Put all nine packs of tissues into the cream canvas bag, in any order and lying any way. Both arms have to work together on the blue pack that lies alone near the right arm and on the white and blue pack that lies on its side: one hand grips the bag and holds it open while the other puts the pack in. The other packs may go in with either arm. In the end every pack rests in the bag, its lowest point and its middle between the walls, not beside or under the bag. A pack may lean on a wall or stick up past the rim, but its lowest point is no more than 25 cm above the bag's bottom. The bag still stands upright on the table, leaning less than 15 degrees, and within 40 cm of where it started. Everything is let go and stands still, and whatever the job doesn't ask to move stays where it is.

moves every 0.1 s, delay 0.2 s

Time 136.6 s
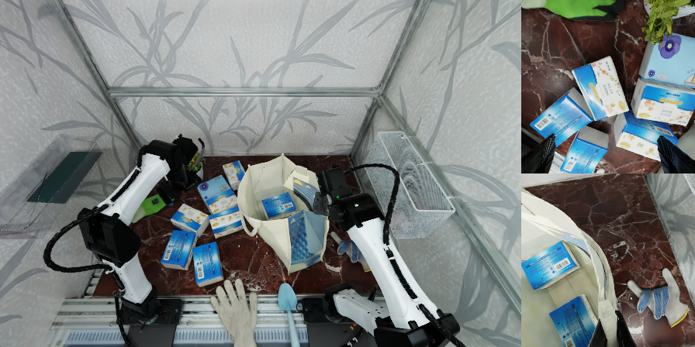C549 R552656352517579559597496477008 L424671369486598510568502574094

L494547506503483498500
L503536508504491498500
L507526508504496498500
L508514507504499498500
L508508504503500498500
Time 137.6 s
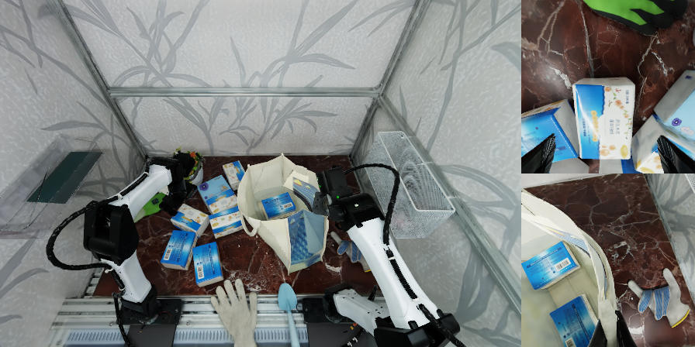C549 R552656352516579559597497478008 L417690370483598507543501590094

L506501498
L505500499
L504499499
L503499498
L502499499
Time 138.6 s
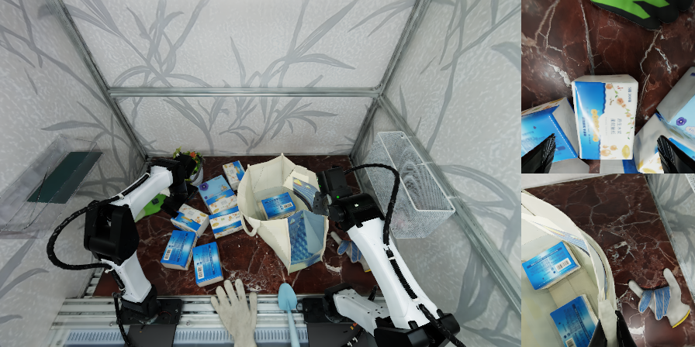C549 R552656352516579560597497477008 L418691369484598506543502590094

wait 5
R502500500 L499504500
R503500501 L499510500
R505500502 L498522501
R507500503 L497532502
R509499504 L497534504
R510499504 L498533507
R509499504 L498530509
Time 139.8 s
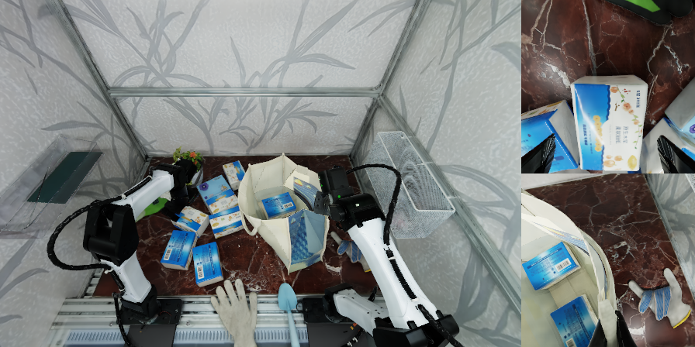C549 R553656353516579559597498476008 L418697368484599505543503590094

R507499504 L497530509
R504499503500498498500 L497526507
R503499502500498498500 L496525505
R502499502 L496523504
R502499502 L495523503
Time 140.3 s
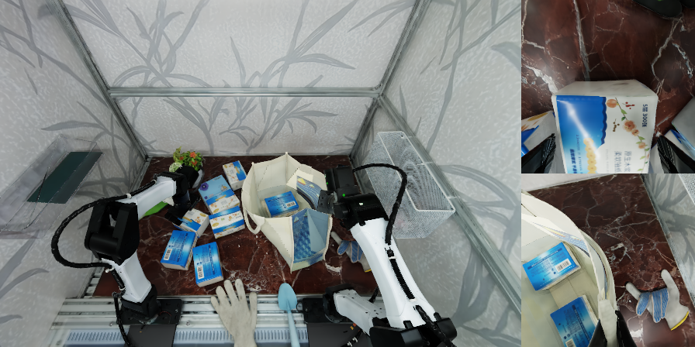C549 R556656354516579559597499476008 L418705369484598508544500590094

R502499502 L495523502
R502499501 L495521502
R502500501 L495520501
L495520501
L495520501
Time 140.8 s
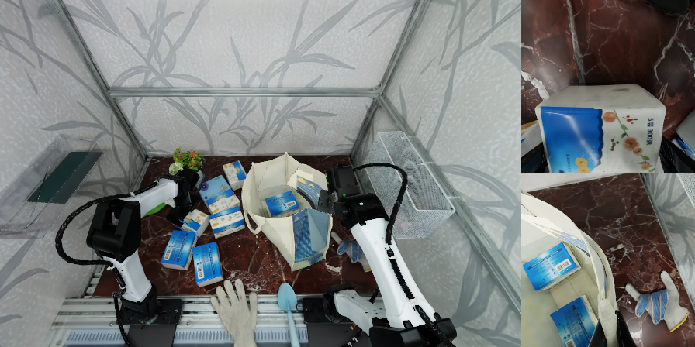C549 R556656354516578560597498476008 L418709370485598509544499590094

L495518501497499501500
L495515500497499501500
L495513500
L495512500
L495512499
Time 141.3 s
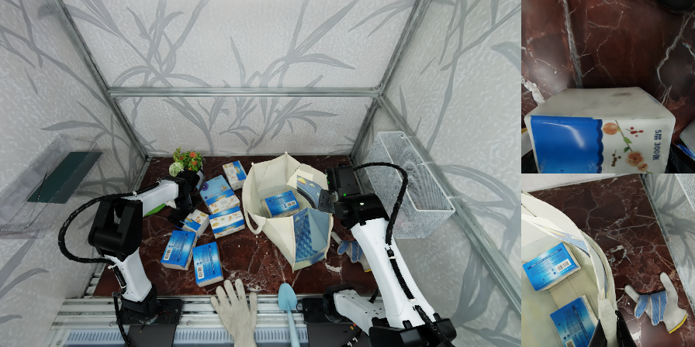C549 R556655355516578560597498477008 L418711370485598509544499590094

L495512499
L496511499
L497507499
L499503499
hold
hold
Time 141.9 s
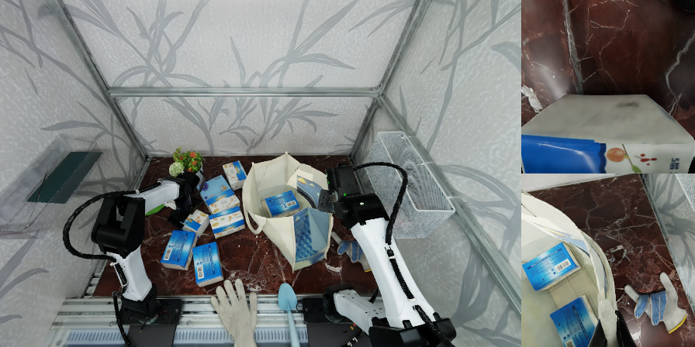C549 R556656355516578560597498477008 L417715370484599506543501590094

hold
L499500499500500500494
L499499500500500500494
L499499500500500500489
L500498501500500500489
L500498501500500500489
L500498501500500500489
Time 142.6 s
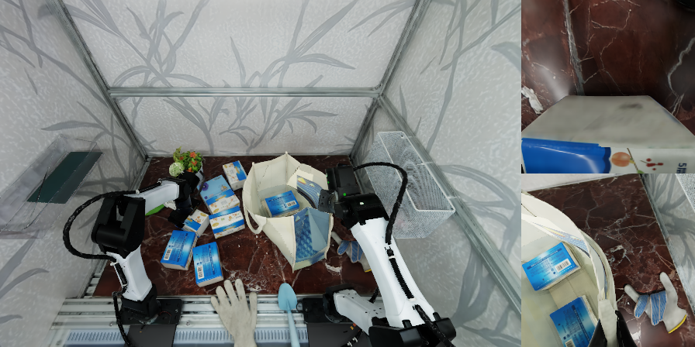C549 R556656355516578560597497477008 L416715370484599506543501590082

L501494500500500500489
L501490500500500500489
L501476500500500500494
L502463500501500500494
L502448503502502500494
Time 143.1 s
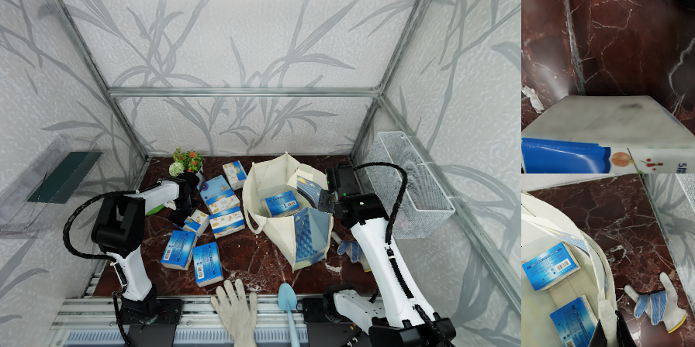C549 R556656355516578560597497477008 L416714369484599505543503590077

L500438502504504500504
L503430501505511499500
L506428499505518499500
L515430498504527498500
L524434496504534498500
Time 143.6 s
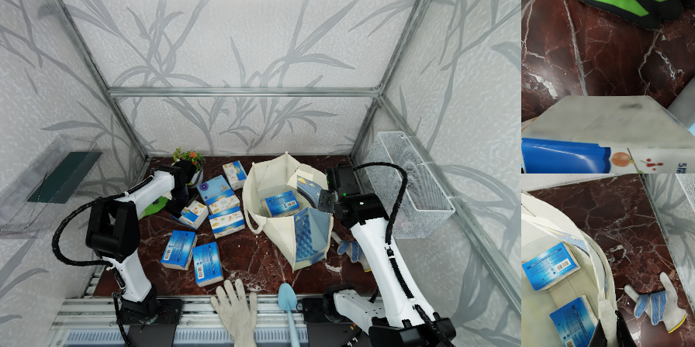C549 R556656355516578560597497477008 L417698372485598510548499588077

L533441494505538498500
L539445492505541498500
L541448492507541498500
L541448494509541497500
L543449494510540497500
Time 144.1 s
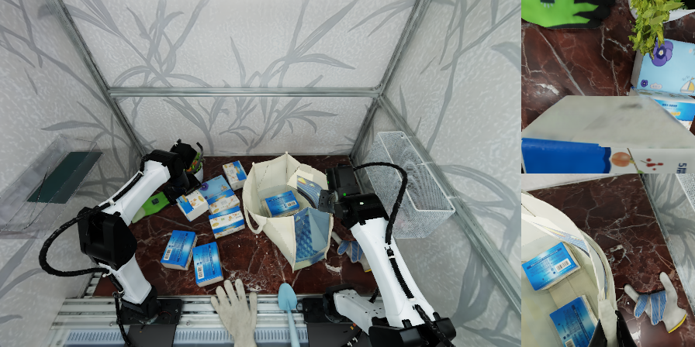C549 R556656355516578560597497477008 L426677374492598520578494562077

L545448495512540497500
L547448495514540497500
L548450494515540496500
L550451494516540496500
L552450494518539496500
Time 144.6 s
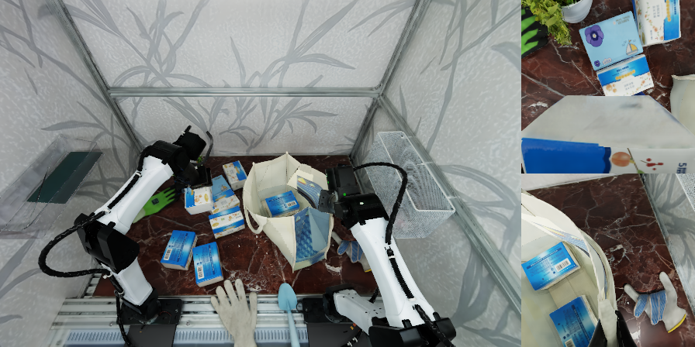C549 R556656354516579560597497477008 L442661373506595530598489517077

L556449495520538495500
L559450495520538495500
L563451496521537494500
L567453497522536494500
L572456496523535493500
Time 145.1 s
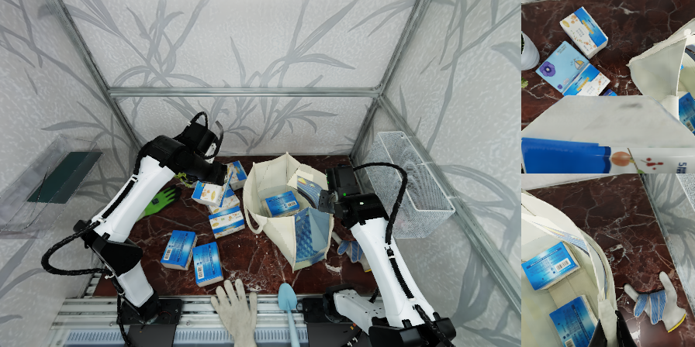C549 R556656354516579560597497477008 L461644371526587541594488468077

L577454497525535491500
L584460499526534490500
L589465500526533489500
L588488504521530492500
L585507508517526495500
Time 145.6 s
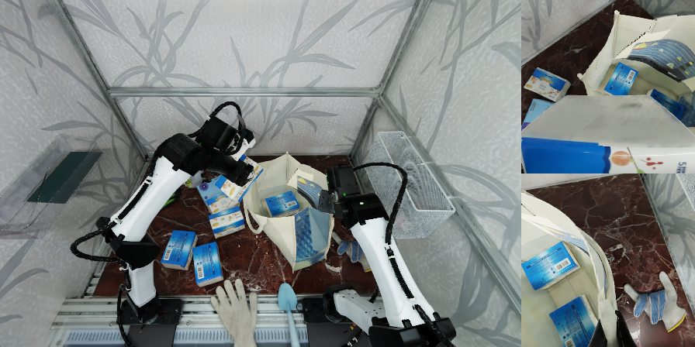C549 R556656354516579560597497477008 L487634369547576544571497430077

L571529513511521499500
L559541516508518502500
L544543518506515503500
L536539520506513502500
L527533521506510501500
